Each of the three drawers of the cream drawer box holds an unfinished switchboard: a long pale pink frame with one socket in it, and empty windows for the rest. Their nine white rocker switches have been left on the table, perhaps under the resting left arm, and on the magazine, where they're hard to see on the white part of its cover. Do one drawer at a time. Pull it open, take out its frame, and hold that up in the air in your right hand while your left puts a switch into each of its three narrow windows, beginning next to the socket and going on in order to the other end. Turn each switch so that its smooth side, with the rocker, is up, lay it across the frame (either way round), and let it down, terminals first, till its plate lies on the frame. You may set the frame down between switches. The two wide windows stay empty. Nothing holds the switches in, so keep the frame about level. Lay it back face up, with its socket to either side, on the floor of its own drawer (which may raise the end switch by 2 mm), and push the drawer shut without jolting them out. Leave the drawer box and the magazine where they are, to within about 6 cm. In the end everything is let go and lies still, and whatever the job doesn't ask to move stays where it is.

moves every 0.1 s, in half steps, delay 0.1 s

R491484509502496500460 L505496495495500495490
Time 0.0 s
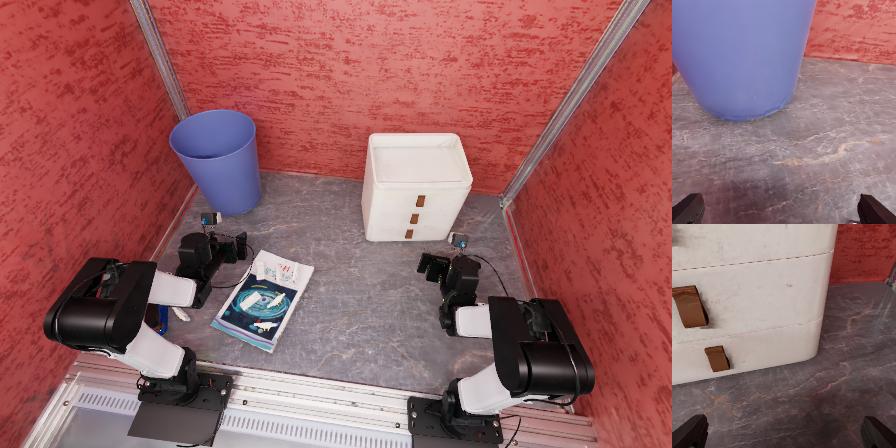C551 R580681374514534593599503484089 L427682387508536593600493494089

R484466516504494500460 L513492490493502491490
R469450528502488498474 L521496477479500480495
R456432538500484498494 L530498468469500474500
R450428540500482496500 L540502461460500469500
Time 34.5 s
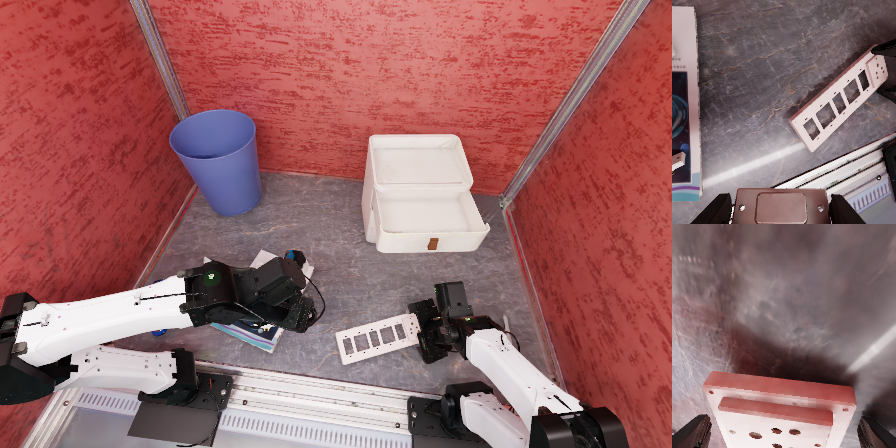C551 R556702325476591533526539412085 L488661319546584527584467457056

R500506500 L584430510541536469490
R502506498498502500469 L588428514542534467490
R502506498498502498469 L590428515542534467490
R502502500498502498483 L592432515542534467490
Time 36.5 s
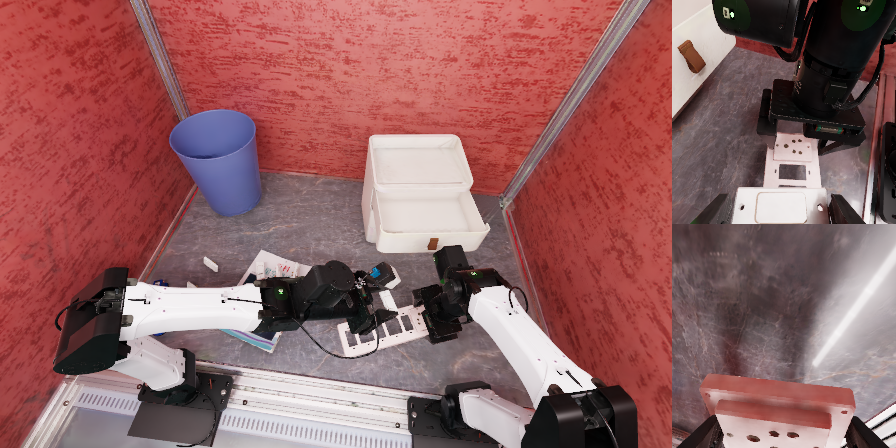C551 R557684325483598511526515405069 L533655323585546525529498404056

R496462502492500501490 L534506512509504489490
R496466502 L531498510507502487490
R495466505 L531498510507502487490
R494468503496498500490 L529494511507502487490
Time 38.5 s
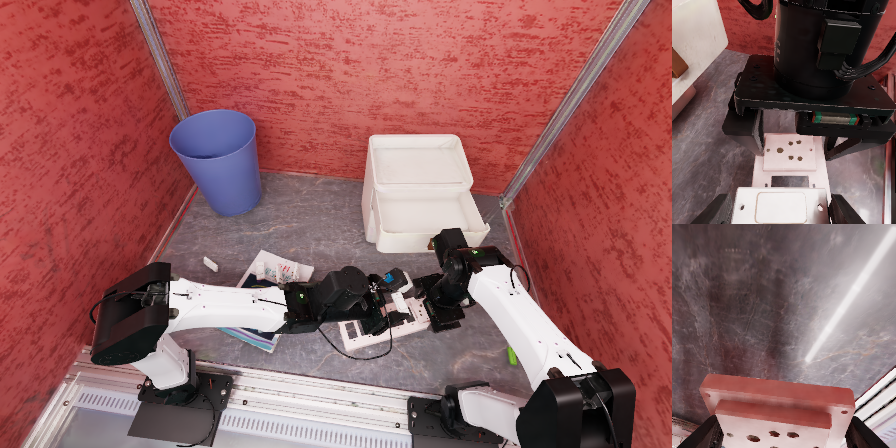C551 R557677326484599505527509404069 L541659325588541525527500404056

hold
L498506498
L498506498
L498506500
L498506500
L498506500
L498504498
L498504500
L498504500
L506514499500500500490
L514526498500500498490
L520530500499500494490
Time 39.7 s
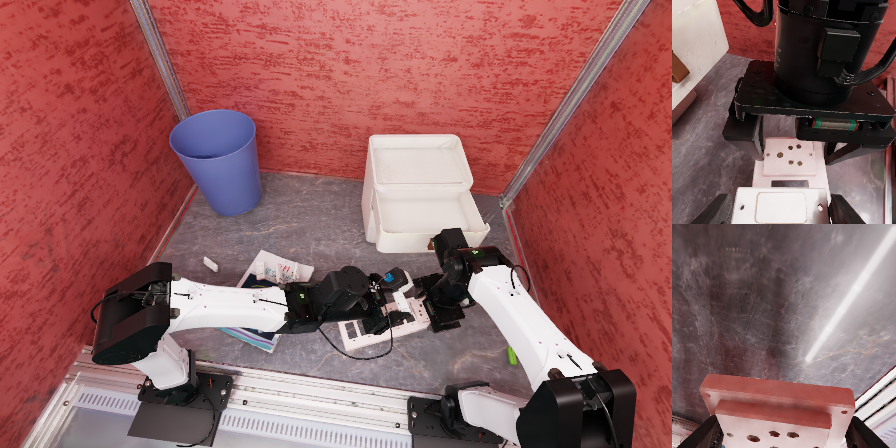C551 R557677326484599505527509404069 L542660325588541525527500404056

L520526502499500492490
L518518500501500490490
L518514498501500488490
L516518496499500490490
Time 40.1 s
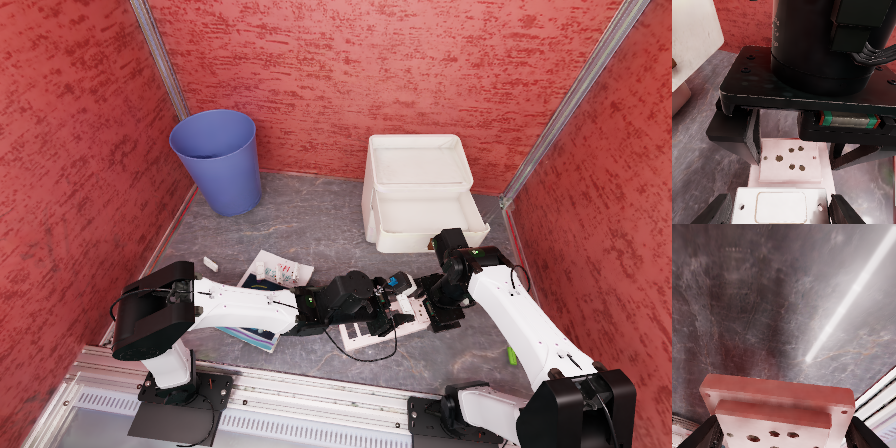C551 R557677326484599505527509404069 L545664326589539525527500404056

L513522494497502492490
L509518493497502494490
L505514493
L503510494
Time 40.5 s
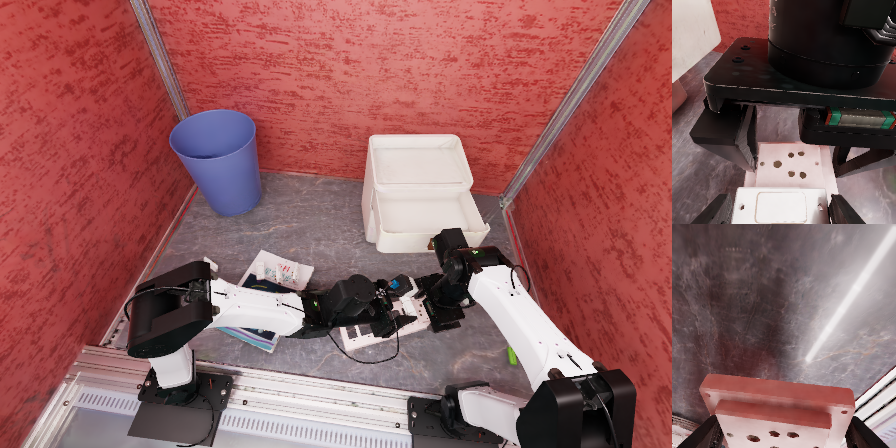C551 R557677326484599505527509404069 L547667326590537525527499404056

L501510494
L499514492
L499516492
L499518492
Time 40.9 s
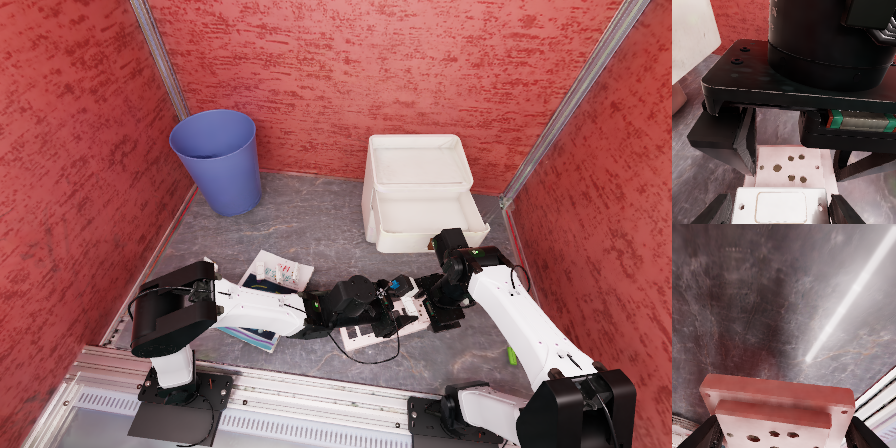C551 R557677326484599505527509404069 L547667326590535525527499404056

L499520492
L499520492
L499522492
L499522492
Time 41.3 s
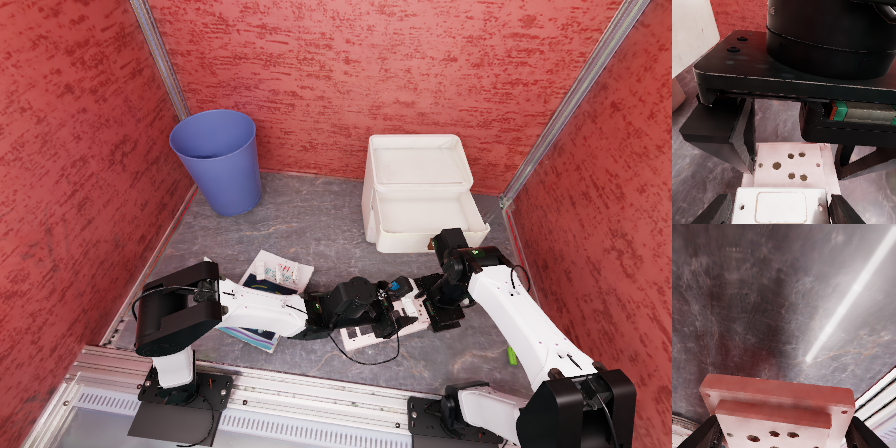C551 R557677326484599505527510404069 L548669327590536525527499404056

L497518492
L497512492
L497508492
L497508492
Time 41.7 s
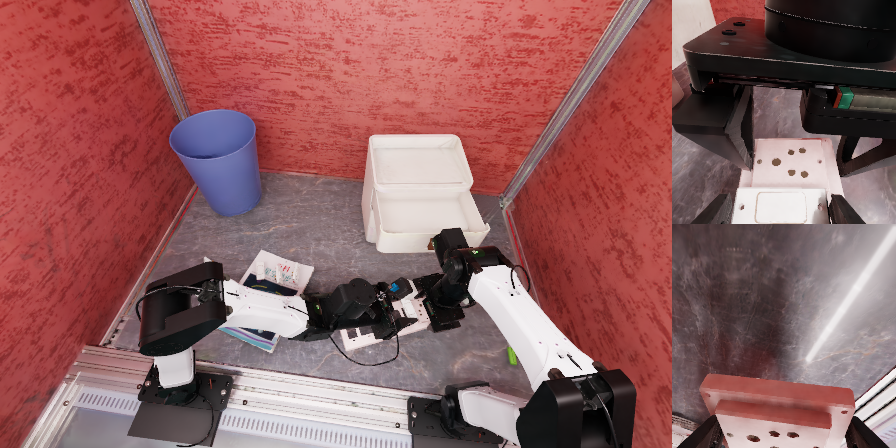C551 R557677326484599505527510404069 L548670327590536525527499404056

L497508492
L497508492
L499504494
hold
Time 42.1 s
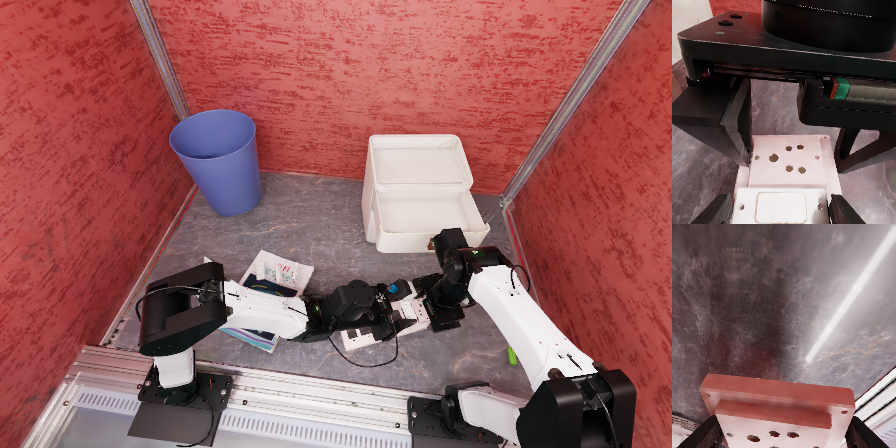C551 R557677326484599505527510404069 L547671326590536525527498404056

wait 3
L500502496
L501500494
L501500494
hold
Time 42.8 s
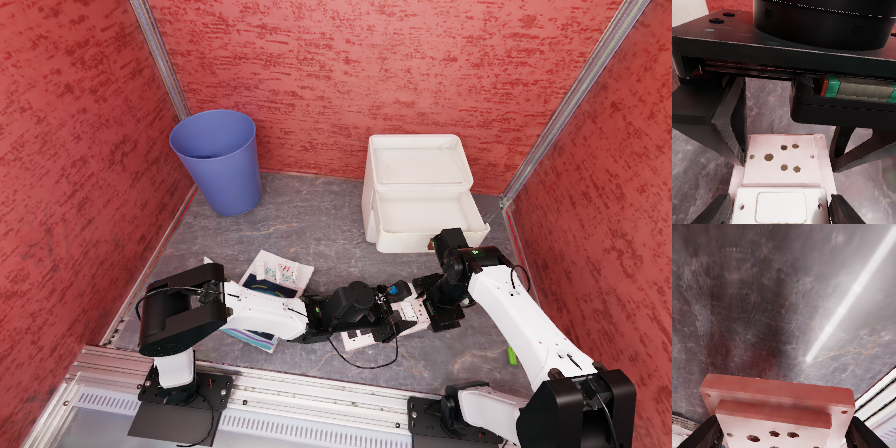C551 R557677326484599505527510404069 L547671324590536524526498404056

L500504502
L498508504
L498512504
L498516502
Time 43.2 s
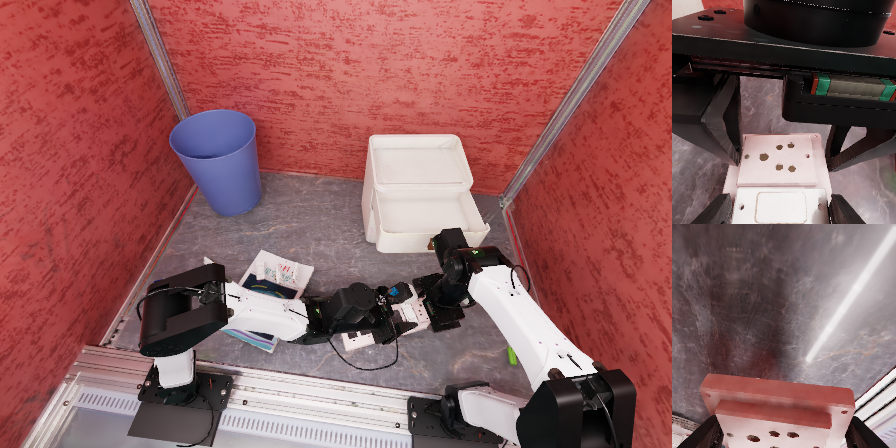C551 R557677326484599505527510404069 L548672324590536524526498404056

L500510502
L498510502
L498510502
L496510502
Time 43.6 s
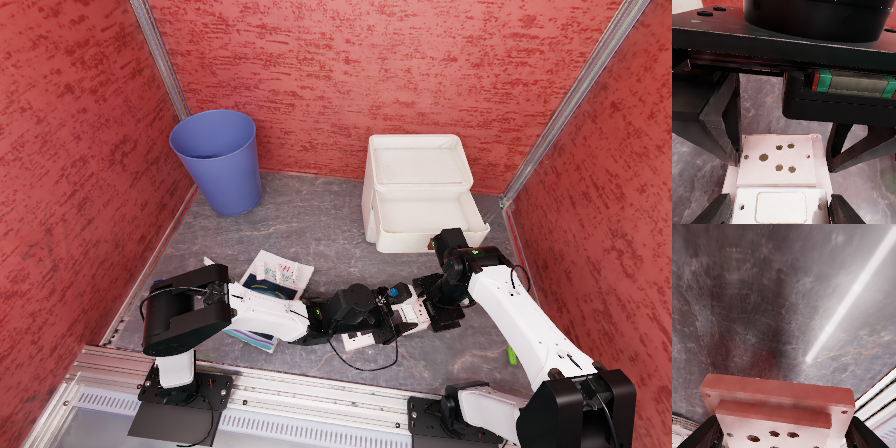C551 R557677326484599505527510404069 L548672324591534524526498403056

L496512502
L496510502
L496512502
L496510502
L496510500
L496510500
L496510500
L496510500
L498510500
L494500503500496504490
L493490505500494504490
L493486505500494504490
L492482503
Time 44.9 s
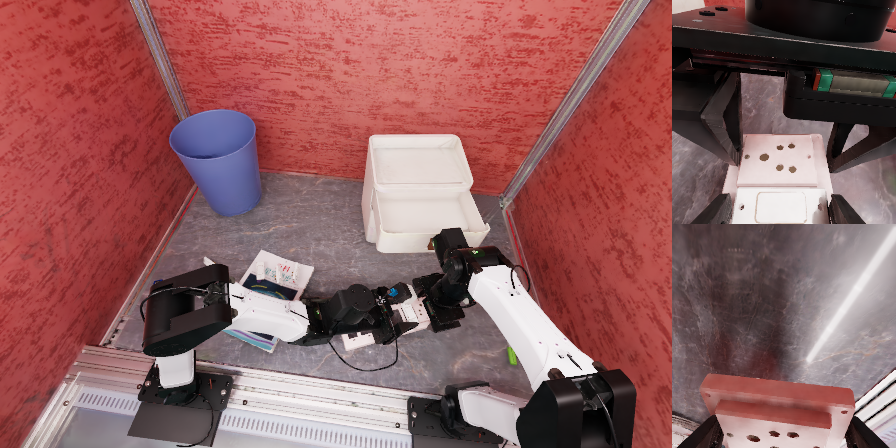C551 R557677327484599506527510404069 L548672325591534525527498404056

L492482503
L496476500
L498474500
L498476500
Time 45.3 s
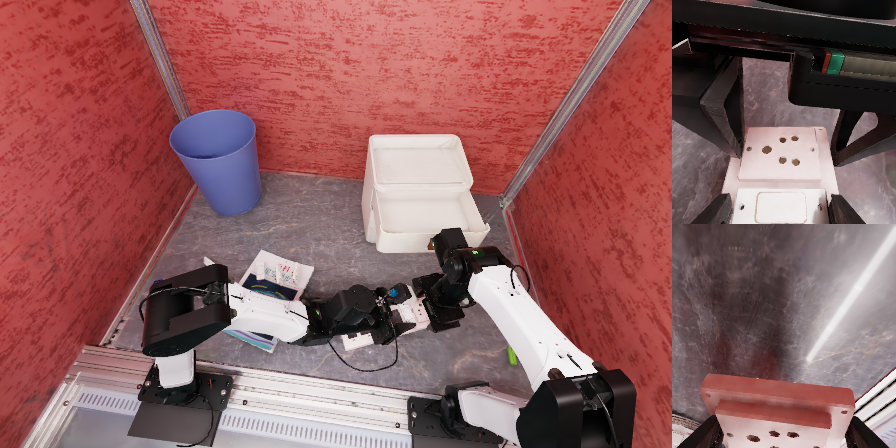C551 R556677327484599506527510404069 L547673325589537526528498404056

L498480500
L498484502
L500486502
L500490502
L500492500
L500492502
L500494502
L500496502
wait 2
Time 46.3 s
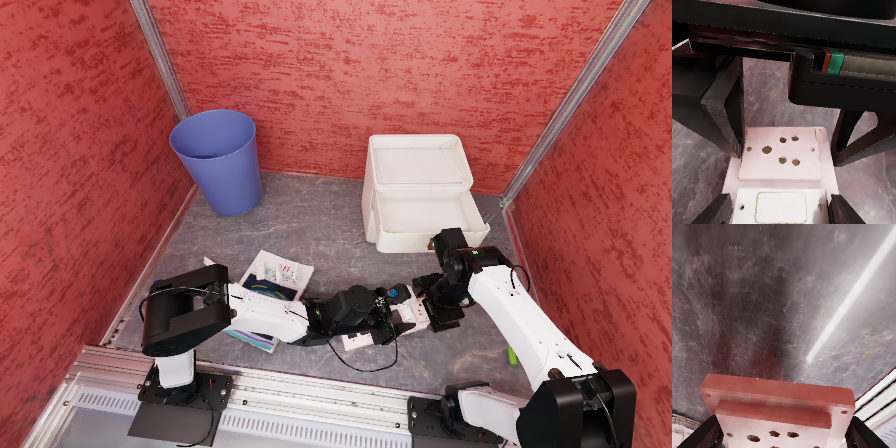C551 R556677326484598506527510404069 L547673325590536526528498404056

hold
hold
hold
hold
hold
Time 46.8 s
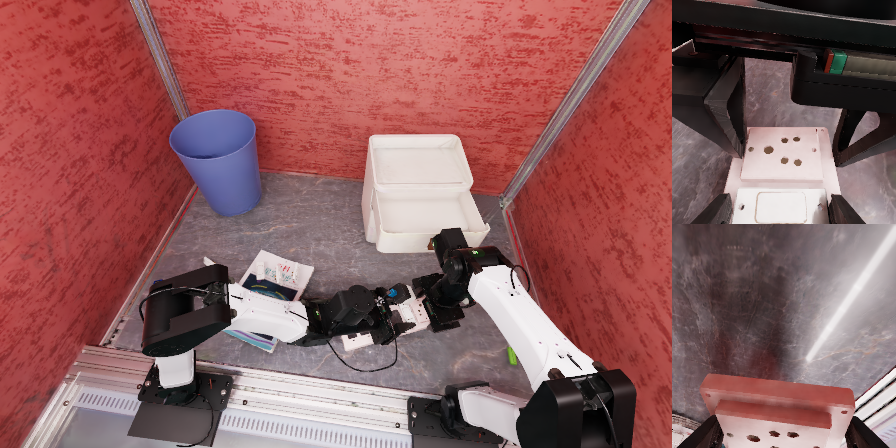C551 R556677326484599505527510404069 L547673325589536526529498404056

hold
hold
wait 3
L502496498500502498514
L502494500500502498514
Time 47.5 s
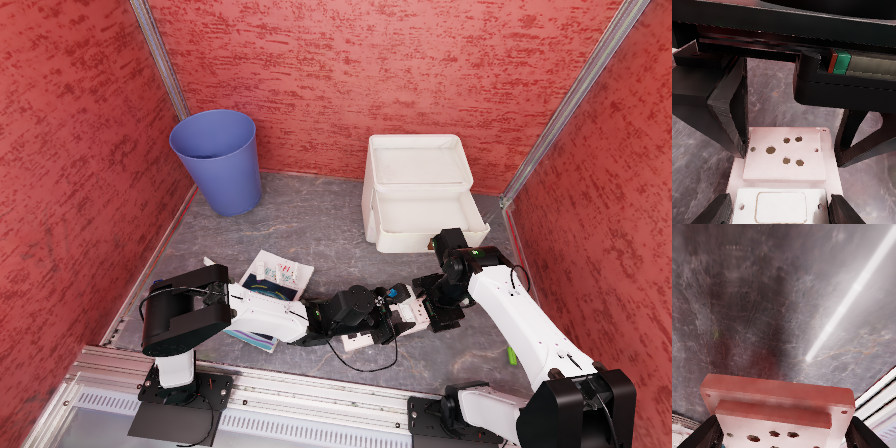C551 R556677326484599505527510404069 L547673325589536527529498404056

L502494500500502498513
L502492500
L502492500
L502492500
L494474499502500502500
L485456496507500505500
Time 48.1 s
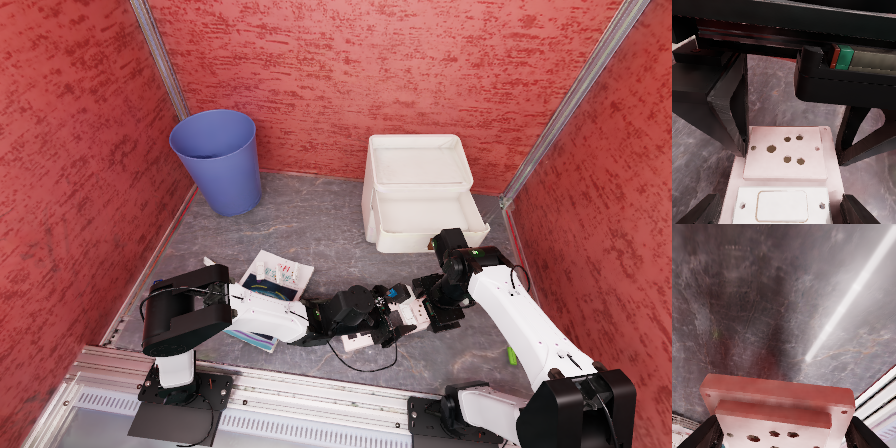C551 R556677326484599505527509404069 L547674325589537527529498404069

L458450489508500513510
L433444482508500519510
L433452482508500517506
L421472481507500521500
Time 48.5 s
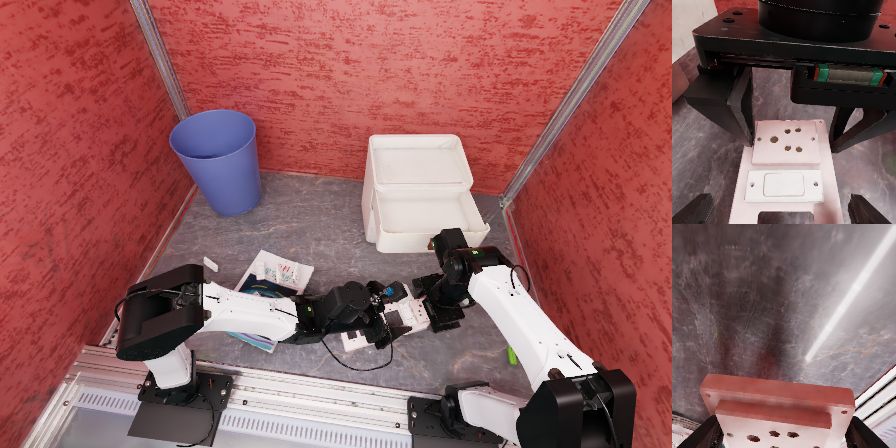C551 R556677326484599505527509404069 L540666323587541527528502404079

L413492482507500525500
L403500479506500530500
L428494485505500522500
L428488485506500519500
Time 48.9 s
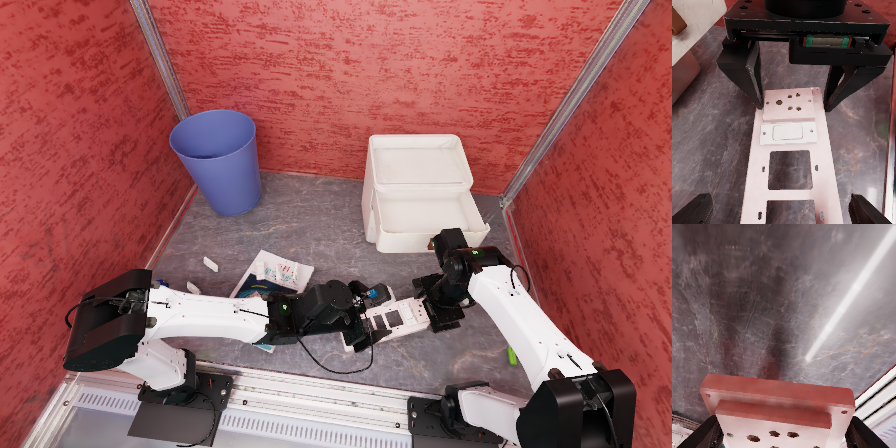C551 R556677326484599505527509404069 L528665320583549527528507404079

L420494486507500521500
L403494481507500525500
L426490487506500519500
L425496493509504523500
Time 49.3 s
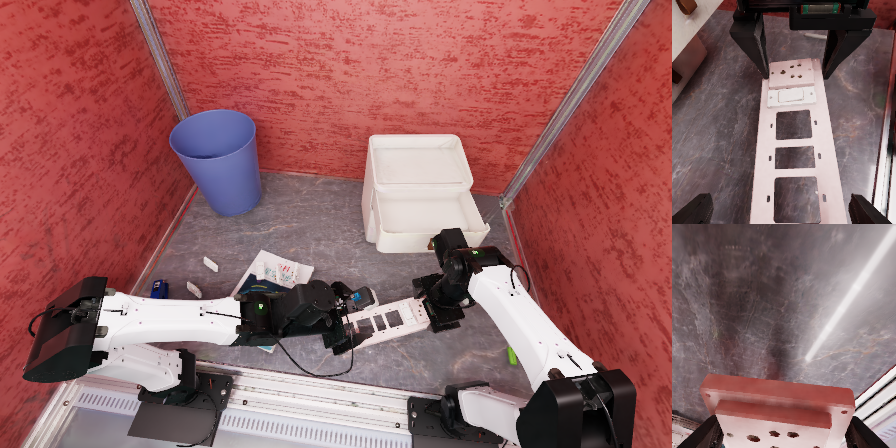C551 R556677326484599505527509404069 L517662318579555528527511404079

L415510500510508529500
L398512502512510535500
L420506504509508525500
L420512506505514528500
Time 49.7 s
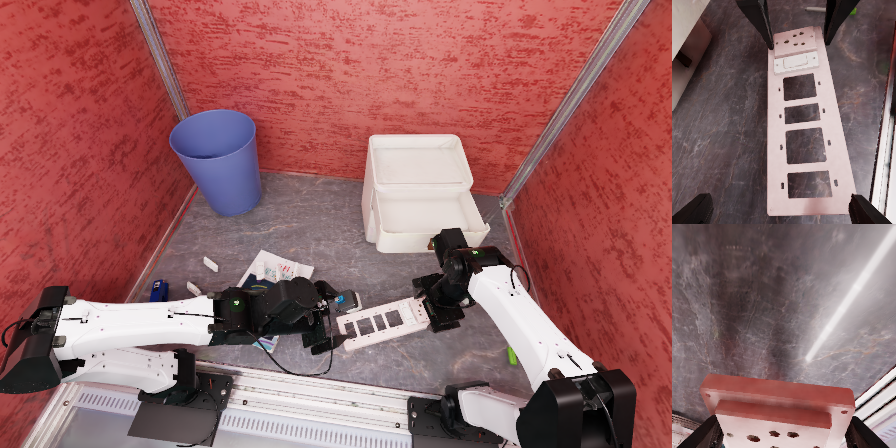C551 R556677326484599505527510404069 L506662318573562529522519404079

L414524508502520532500
L411524511502522532500
L411522517499524528500
L418524520497528525500
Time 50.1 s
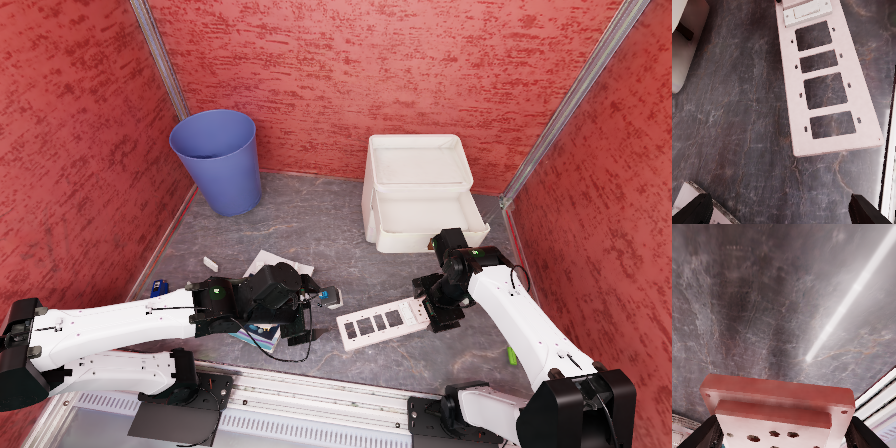C551 R556677326484599505527510404069 L494665322565572526514522403079

L426524523495526523500
L435522526492526515500
L443520529491526509500
L448516536488522503500
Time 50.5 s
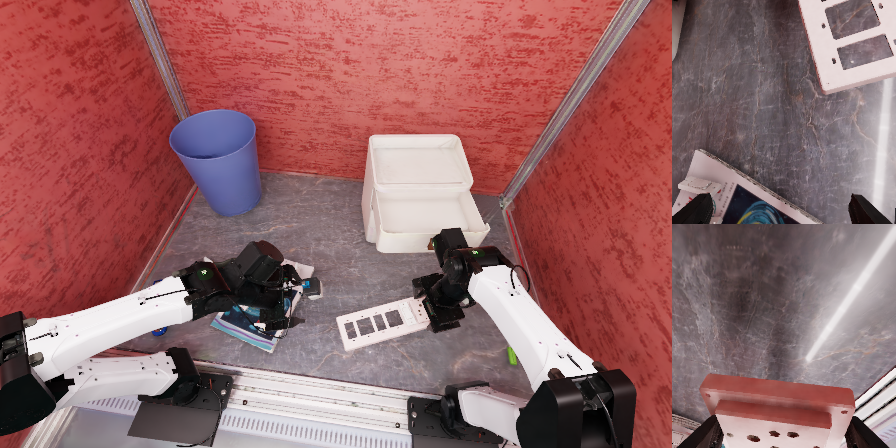C551 R556677326484599505527510404069 L482671331558579519507519402079

L450512538490520497500
L454506540491516491500
L455504542491514489500
L471498528493514489500
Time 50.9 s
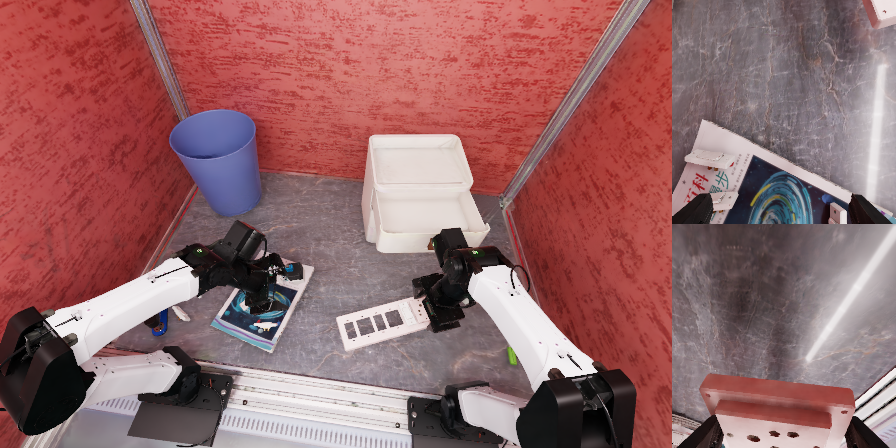C551 R556677326484599505527510404069 L472676340557581514506513401079

L473498529495510489500
L468500532494504487500
L455506544492498485500
L466500534494500487500
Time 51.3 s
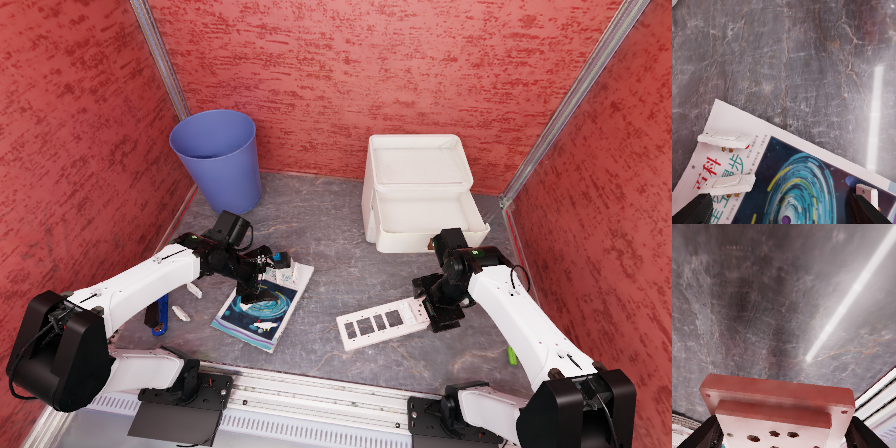C551 R556677326484599505527510404069 L464680348559580512509508401079

L470500532494500487500
L468502536494498487500
L470502532495496489500
L470504532494494487500
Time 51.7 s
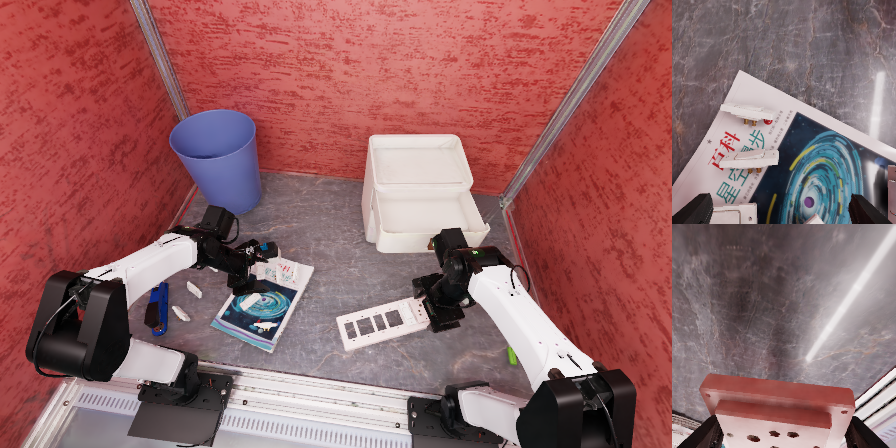C551 R556677326484599505527510404069 L457684355561579512515504401079

L475500529494496485500
L478496533496498484500
L480496531498500484500
L487492522500502486500
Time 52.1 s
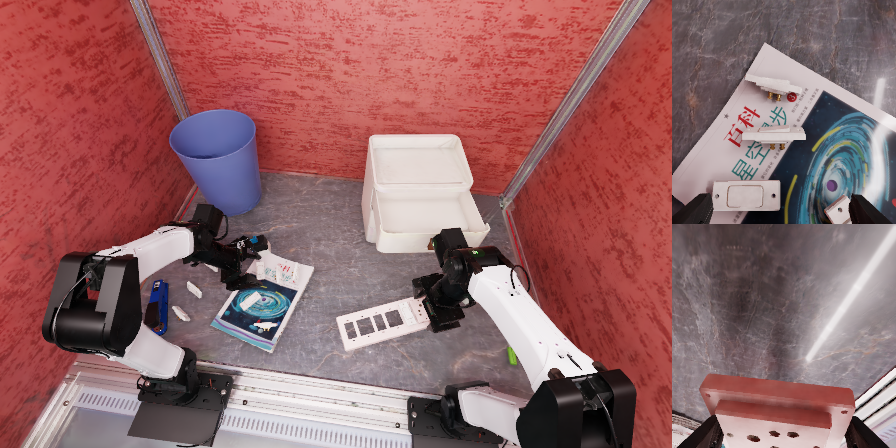C551 R556677326484599505527510404069 L452687360563577512519500402079

L490490517500504486500
L497486510501504488500
L497486510501504488500
L497486506499502488500
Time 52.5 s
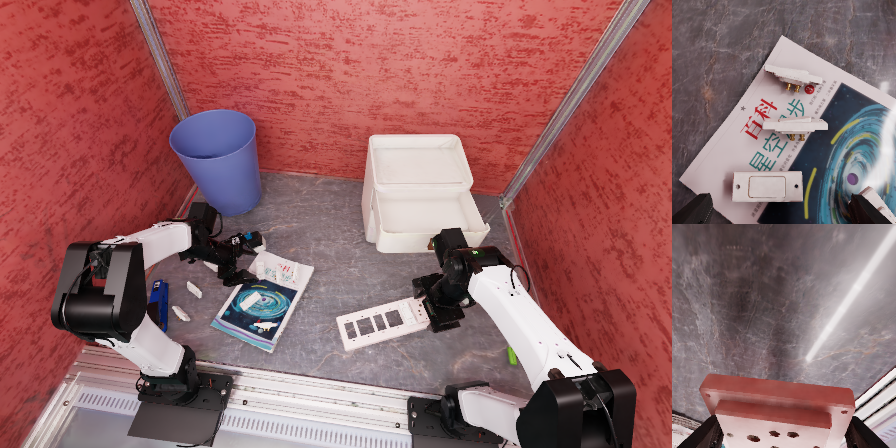C551 R556677326484599505527510404069 L450688363565575513518501402079

L495488509497502488500
L495488509497502488500
L497488506497502488500
L497490504497500488500
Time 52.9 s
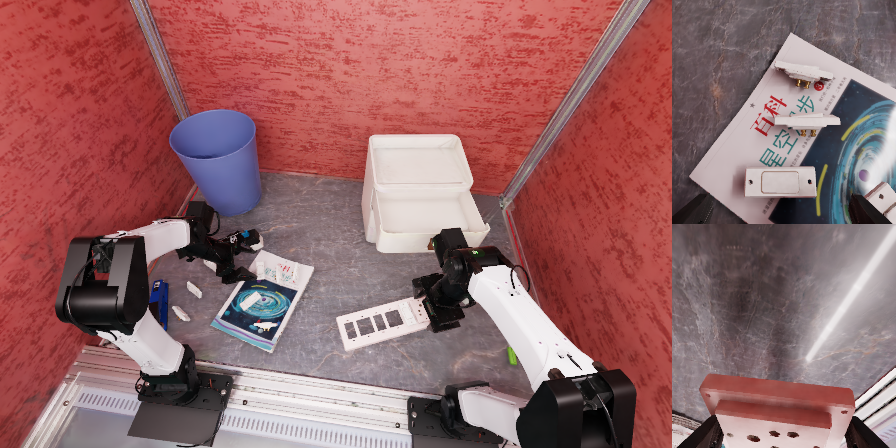C551 R556677326484599505527510404069 L448689365566574513518502402079

L498488500497500490500
L502486498497502490500
L504484498497502490500
L506484497497502490500
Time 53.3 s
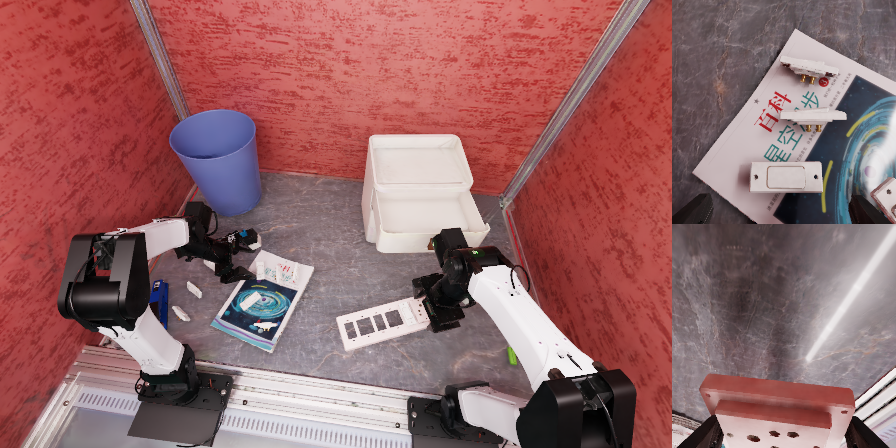C551 R556677326484599505527510404069 L447690366567573514518501402079

L505484495495500493500
L505484495495500493500
L503486494495500493500
L503490494495500495500
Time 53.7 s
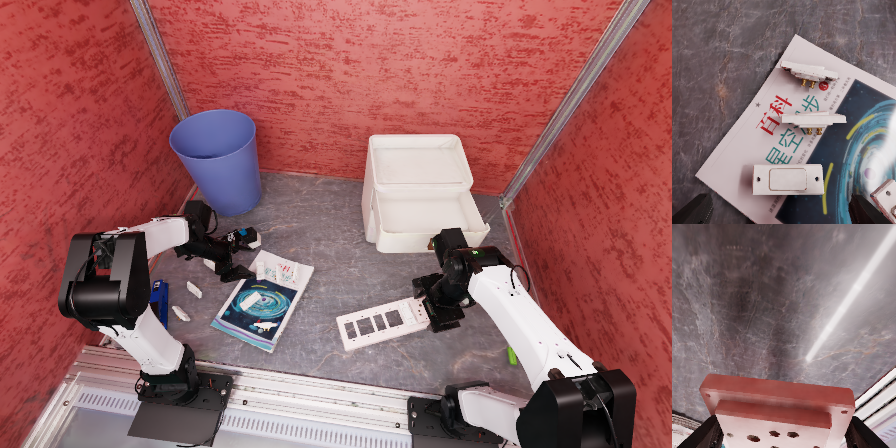C551 R556677326484599505527510404069 L447688366568572513518500402079

L501496494
L502498496
hold
hold
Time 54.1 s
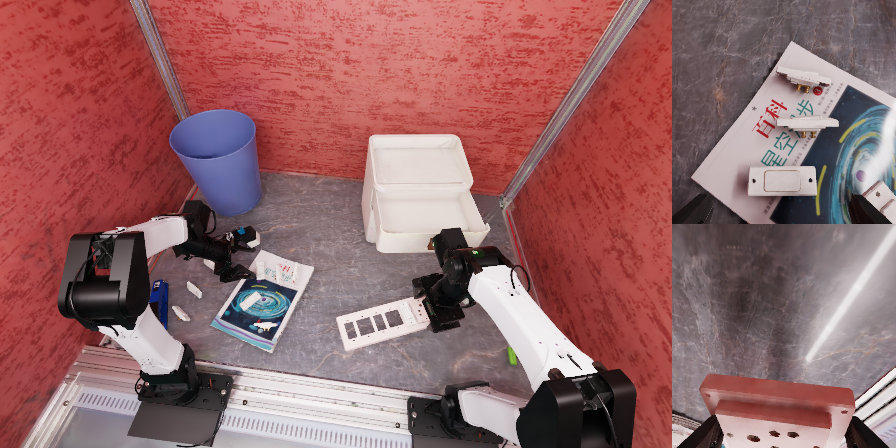C551 R556677326484599505527510404069 L448688365570571512518498402079

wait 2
L504512503
L506526503502498502500
L510534503
L510540501
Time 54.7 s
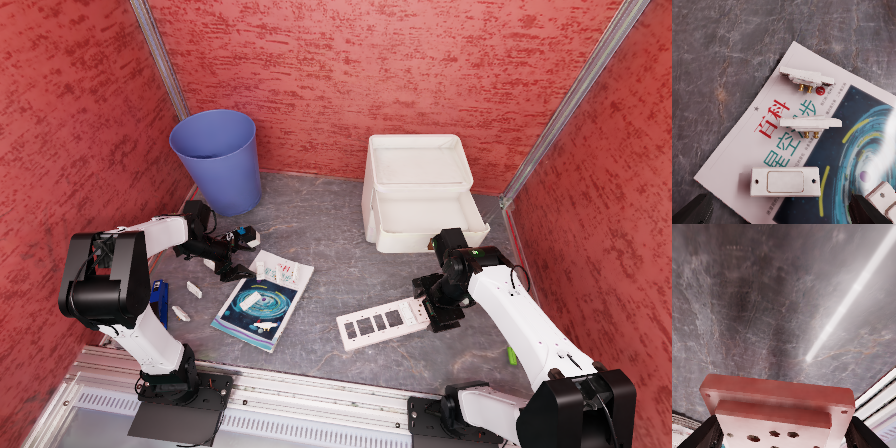C551 R556677326484599505527510404069 L448689366569571513519500402079

L512538499498496500500
L512534499
L512528497
L512526499
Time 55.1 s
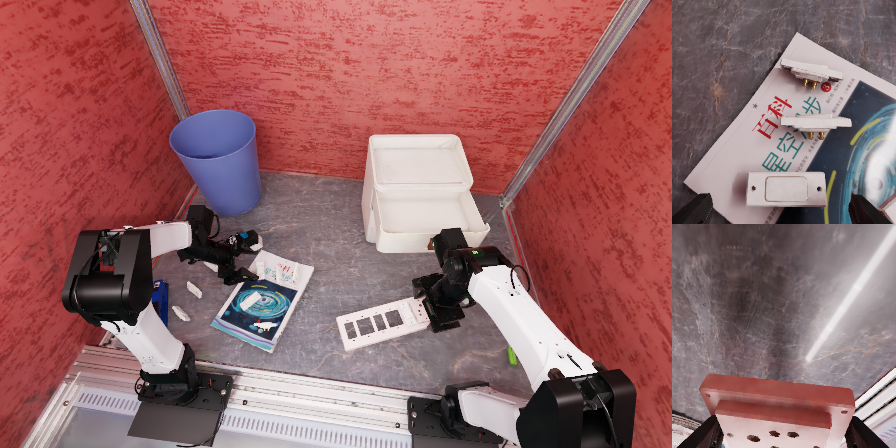C551 R556677326484599505527510404069 L449693366570570514520499402079

L512524499
L510526497
L509526495
L511526493
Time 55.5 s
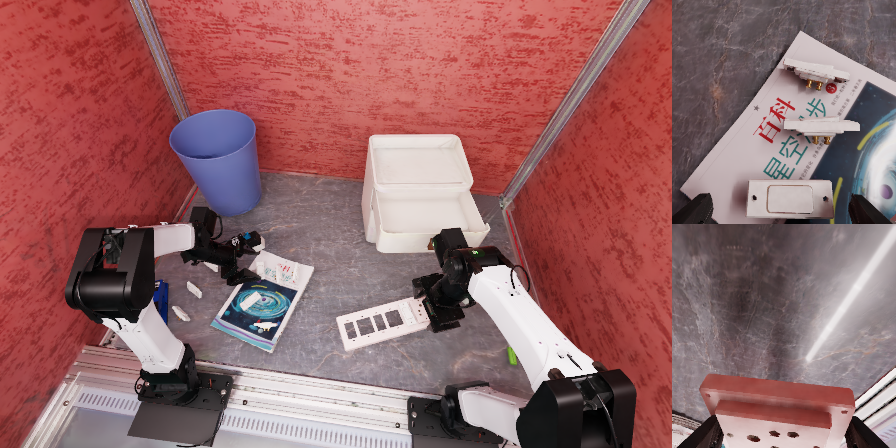C551 R556677326484599505527510404069 L450695367570570514520500402079

L509522493
L507518493
L503516494
L503516492
